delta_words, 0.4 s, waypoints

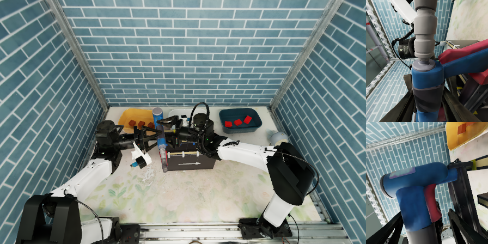R -89 538 406, -96 9 26, 3 97 -24, 81. L -90 523 361, 98 3 21, -2 100 -4, 47. Camera 800, 0 77 64, 100 -1 0

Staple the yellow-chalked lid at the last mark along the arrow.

R right 7 up 36 near 16 tipnear 1 cw 3 tipright 1 open 1 L right 3 up 32 near 20 tipnear 3 cw 1 close 46
